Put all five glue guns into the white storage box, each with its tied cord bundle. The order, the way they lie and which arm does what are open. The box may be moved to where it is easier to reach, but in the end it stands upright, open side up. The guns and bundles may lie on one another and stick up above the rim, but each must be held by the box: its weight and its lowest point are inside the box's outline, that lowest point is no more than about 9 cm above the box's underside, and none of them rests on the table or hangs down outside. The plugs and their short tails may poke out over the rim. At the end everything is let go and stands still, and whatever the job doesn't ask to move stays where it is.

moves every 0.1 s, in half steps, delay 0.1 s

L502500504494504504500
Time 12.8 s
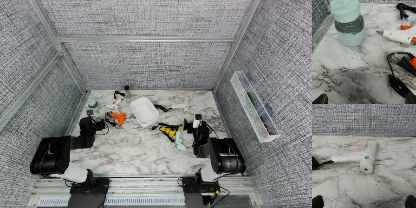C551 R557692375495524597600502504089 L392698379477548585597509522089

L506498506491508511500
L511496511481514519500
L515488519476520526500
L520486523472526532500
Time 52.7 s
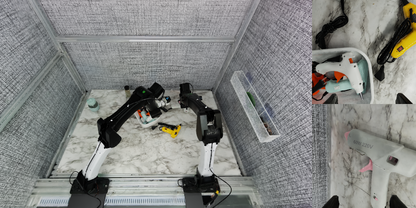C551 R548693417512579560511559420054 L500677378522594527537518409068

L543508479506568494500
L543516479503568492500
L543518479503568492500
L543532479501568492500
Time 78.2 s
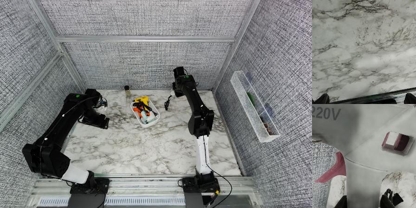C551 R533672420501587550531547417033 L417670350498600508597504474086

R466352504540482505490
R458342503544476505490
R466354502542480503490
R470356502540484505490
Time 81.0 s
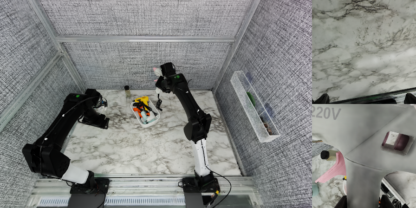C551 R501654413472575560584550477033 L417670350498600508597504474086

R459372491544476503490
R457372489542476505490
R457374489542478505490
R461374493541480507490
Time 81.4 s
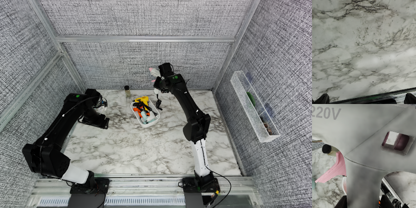C551 R498654412470574560588546487033 L417670350498600508597504474086

R466374494541482509490
R466374496541484509490
R466374496541484509490
R466374496541486511490
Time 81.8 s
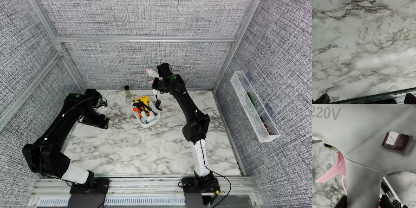C551 R495654410468574559590544494033 L417670350498600508597504474086

R470374500539488513490
R476374502539492515490
R480376503537494518490
R482376503535496518490
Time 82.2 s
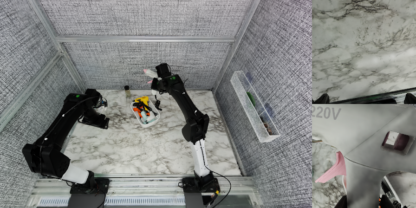C551 R493653410467573559591542499033 L417670350498600508597504474086

R482378501535496518490
R484378501535496516490
R486384501533496516490
R490394499529498514490
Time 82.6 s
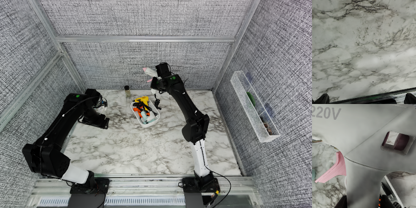C551 R492650410465570562590543501033 L417670350498600508597504474086

R494420500523500510490
R496460502513500507490
R498502506
R499532508494500496490
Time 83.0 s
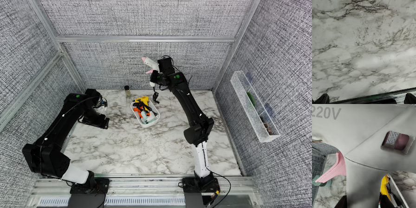C551 R491633410460558571587549509033 L417670350498600508597504474086

R498540506490500495490
R498540506490500495490
R500540506490500495490
R500536506492500497490
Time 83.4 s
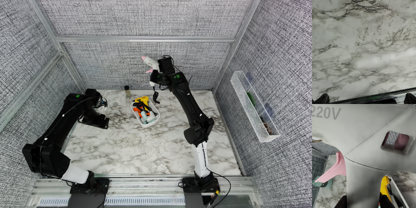C551 R491633410460557571587549510033 L417670350498600508597504474086

R500530504492500497490
R500520502
R500510502
hold
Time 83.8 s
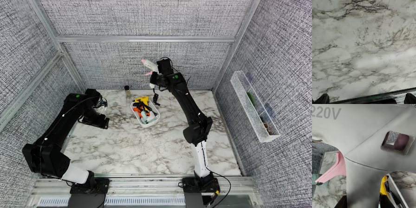C551 R491639410461561568588548508033 L417670350498600508597504474086

R502486498
R502480498506500504490
R502482500
R500484498
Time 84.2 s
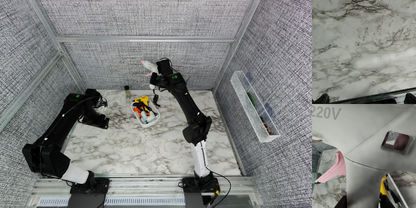C551 R491640410461563568588547507033 L417670350498600508597504474086

R500482498
R502484496
R504482496
R504482496
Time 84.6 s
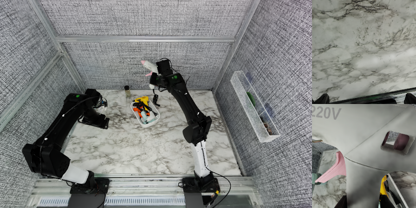C551 R490640411461562568588548507033 L417670350498600508597504474086

R502482496
R502486498
R500494498
hold
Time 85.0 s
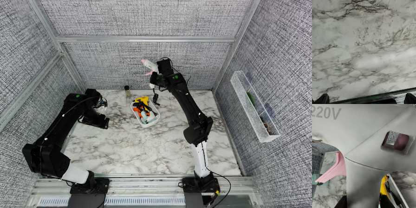C551 R491638410460560569587548508033 L417670350498600508597504474086

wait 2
R492520497494500498490
R481534491490500497490
R483564493481500493490
R482594495475500488490
R486606499471500488490
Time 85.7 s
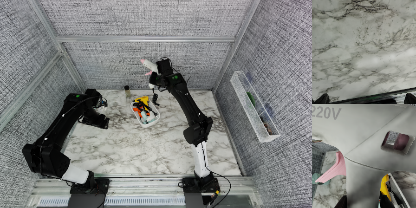C551 R489638410459560569587548509033 L417670350498600508597504474086

R490632505467502484490
R491654509463502480490
R492650507463502480490
R486654499461502481490
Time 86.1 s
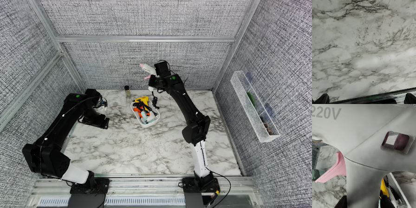C551 R489646410461567564589546506033 L417670350498600508597504474086

R481648491463502480490
R481618489469502484490
R468600474473502486490
R457596461471502486490
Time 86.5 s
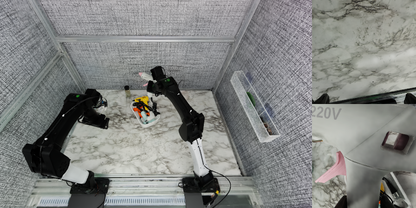C551 R486659409464575555591542502033 L417670350498600508597504474086

R449606451469504484490
R444616448467504484490
R453624451467504482490
R467626458469506480490
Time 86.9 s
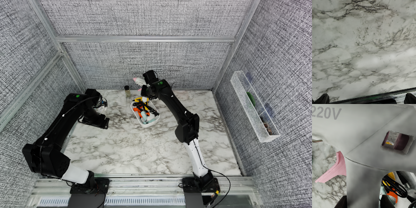C551 R476665402465579549592540502033 L417670350498600508597504474086

R478630465468508478490
R484634467468508478490
R492634472470508476490
R502626478472508476490
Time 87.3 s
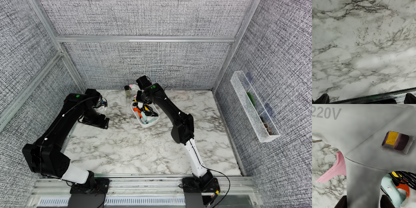C551 R470675398467584543593537498033 L417670350498600508597504474086

R511602485477508480490
R517582489481508481490
R519564491485506483490
R517554491487506485490
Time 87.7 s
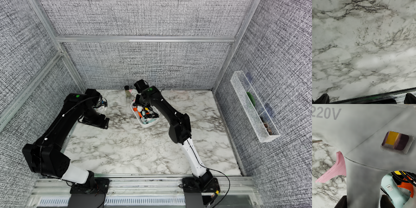C551 R468682397470587538594534496033 L417670350498600508597504474086

R517554491487506485490
R517554491487506485490
R515552491489504485516
R513542489489502489516
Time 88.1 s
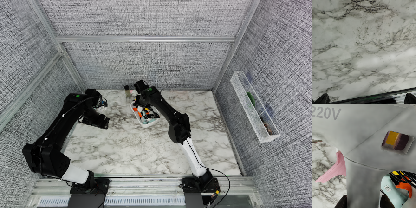C551 R469685397473589537595532493034 L417670350498600508597504474086

R509524491493500492515
R507516489494500494500
R505516490494498496500
R503516492494498496500
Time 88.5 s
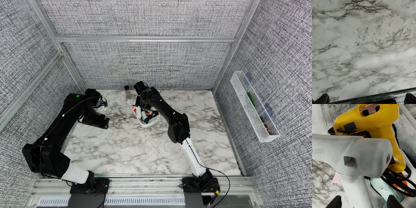C551 R470687396476590536595529492048 L417670350498600508597504474086

R500514494
R500512494
R505490492
R513466487500498502500
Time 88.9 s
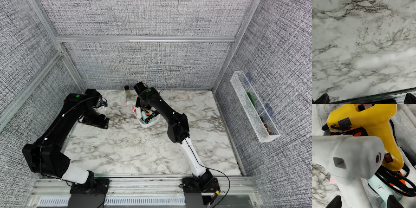C551 R471689396478591534596527491048 L417670350498600508597504474086

R527430480504498504500
R540396473506498506500
R552358462513494509500
R559334460519490511500
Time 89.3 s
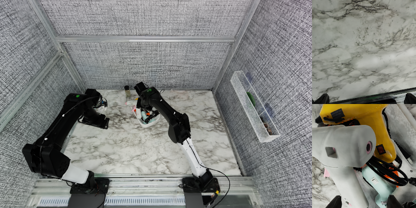C551 R474686392479592532596525492048 L417670350498600508597504474086

R563354456525480508515
R559382454530472504515
R549418455532464500519
R536428465538460499512
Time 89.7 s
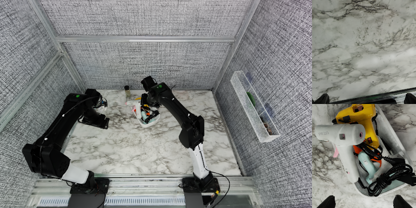C551 R484668384475589538597526502065 L417670350498600508597504474086

R526430476542460501516
R525428480544462501510
R517430487540468503510
R514434493534474506505
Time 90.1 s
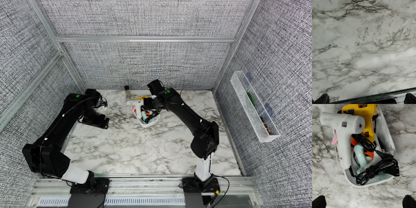C551 R490664378471585544595521522084 L417670350498600508597504474086

R506446502526484506500
R502460504519490507500
R500466504515494507500
R500468502511496507500
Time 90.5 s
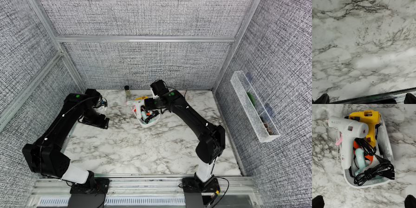C551 R491661377468581549593518531088 L417670350498600508597504474086

R502468500511496507500
R502468500511498507500
R502470500509498507500
R502476500506500506500
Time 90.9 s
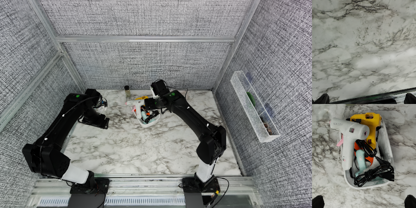C551 R492659377467580551593518533088 L417670350498600508597504474086

R500488502
hold
R498504500
R500506500
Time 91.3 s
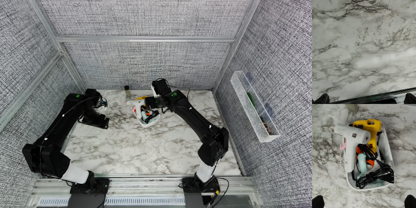C551 R492656377465577553592519534088 L417670350498600508597504474086

R500506500
R500504500
R500506500
R500504500
R500504500
R500504500
R500504500
R500504500 L515502513502496498500
R500504500 L528504526504494494500
R500504500 L547508547505488490494
R500504500 L564510564507484485494
R500504500 L566506564509482485500
R500504500 L569506565511480483492
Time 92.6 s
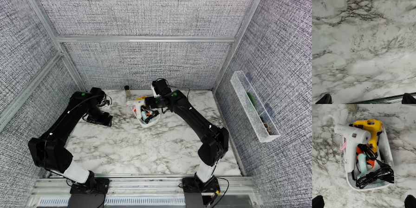C551 R492656377465577553592519534088 L423672355501600509598501478081

R500504500 L571504567511478483492
R500504500 L573504569511478481500
L575506571509478481493
L577506571509478479493
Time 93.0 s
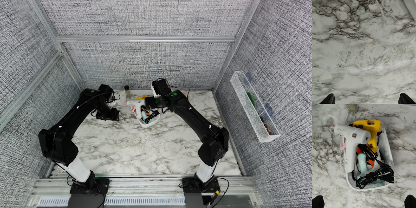C551 R492656377465577553592519534088 L432674364506599513599496486071

R500504500 L575504569509478479500
L577506569509478479493
R500504500 L577506571507478480493
L577506569507480480500
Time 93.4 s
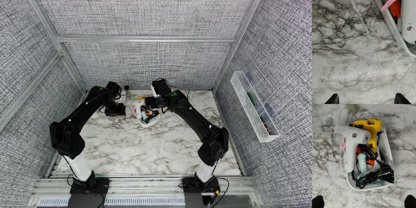C551 R492656377465577553592519534088 L442676374512598516599489495062

L573506565507482480494
L564504554505484482494
L555502546505486484500
L547500541503488486500
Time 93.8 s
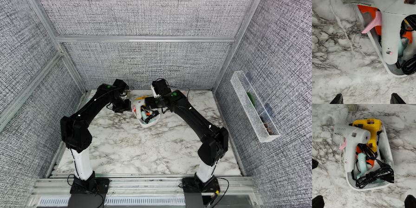C551 R492657377465578552592519534088 L451677382518597519598482503055

L540502533503490488500
L532500526503492492500
L529502520501494492500
L527500520502494494500
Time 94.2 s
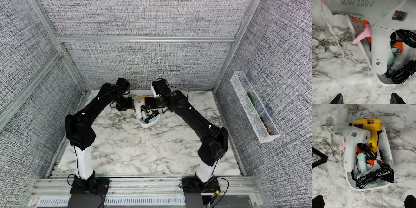C551 R492657377465578552592519534088 L455678386520596521597478507054

L528502522501496492500
L527504520502496494500
L527504518502496494500
L529502518504496494500
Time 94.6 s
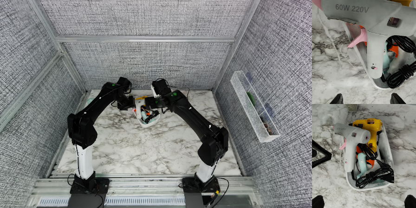C551 R492657377465578552592519534088 L457678388521595522597476509054

L525502514504498494500
L519502513502498494500
L515502511
L515502511
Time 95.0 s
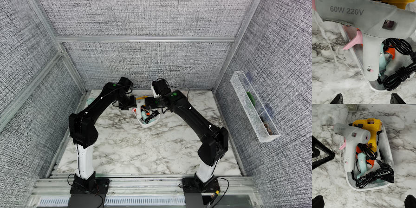C551 R492657377465578552592519534088 L458678389522595522596475510054

L513502509
L513502509
L511502507
L508500505
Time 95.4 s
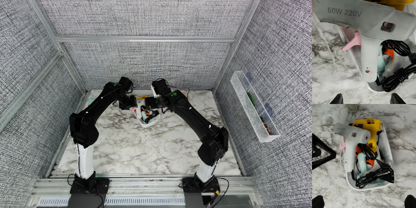C551 R492657377465578552592519534088 L459678390523595522596474511054

L506498504
L504498500
hold
hold
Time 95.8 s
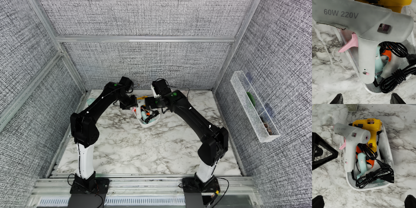C551 R492657377465578552592519534088 L460678391524594523596473510054

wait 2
L506516504502502500500
L515534507506502500500
L523562512506504500500
L527578514506504500500
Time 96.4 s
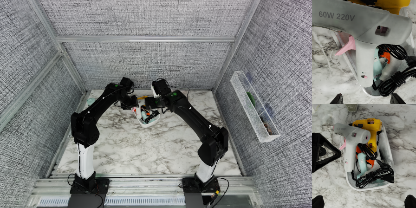C551 R492657377465578552592519534088 L462681391525594524596473509054

L521554519508502499500
L518554523508500499500
L514558523
L511560519
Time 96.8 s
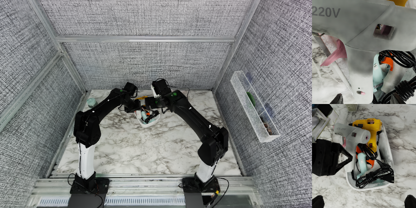C551 R492657377465578552592519534088 L466690393526593525596471507054

L509560517
L505542512
L500524506
L496514500
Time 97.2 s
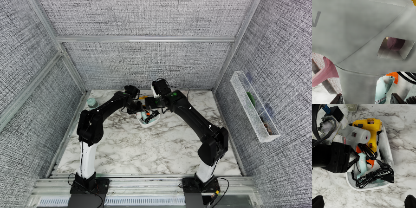C551 R492657377465578552592519533088 L468697395527593526595471506054

L494512498
L494512496498498504460
L494512494498498504460
L496510496498500502464
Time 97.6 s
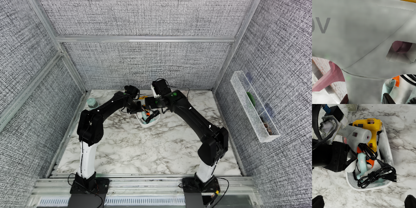C551 R492657377465578552592519533088 L467697396526593527596471507035

L498508496498500502467
L498508496498500500467
L498508496498502500467
L498506496
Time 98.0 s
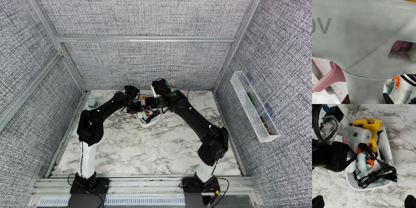C551 R492657377465578552592519533088 L467697396526593527596471507034

L498506496
L498496498
L500484500
L510482501502504500490
L520480503506506500490
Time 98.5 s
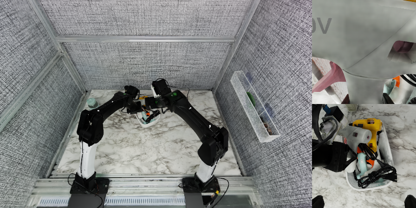C551 R492657377465578552592519533088 L467697396526593527596471507034

L530484506510508497490
L539488507514510495490
L537498508514510495490
L533506510512508493490
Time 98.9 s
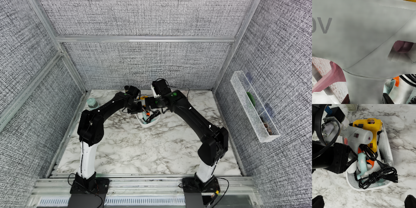C551 R492657377465578552592519533088 L468697395525593528596472506034

L531504508510508495490
L531504508508508495490
L528504506506508496490
L528504506506508496490
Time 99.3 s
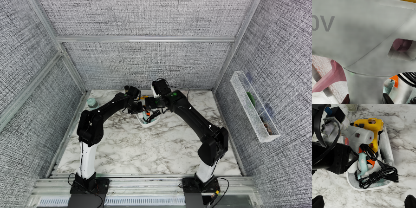C551 R492657377465578552592519533088 L469697396526592530596471506034

L526506506506508496490
L526504506506508496490
L528504506506508496515
L528504506506508496515
L528504506506508496514
L514498503504506498500
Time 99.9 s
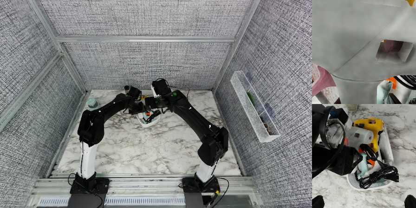C551 R492657377465578552592519533088 L471699396527592530596471504047

L506488506504504496500
L504486506
L504484506
L502486506
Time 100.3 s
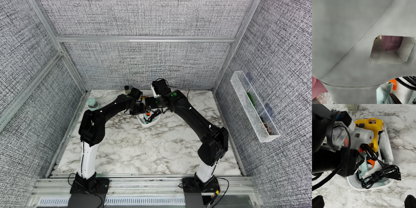C551 R492657377465578552592519533088 L472700396527592530596471502048

L496464498
L487444493
L468408476
L449372459504500500500
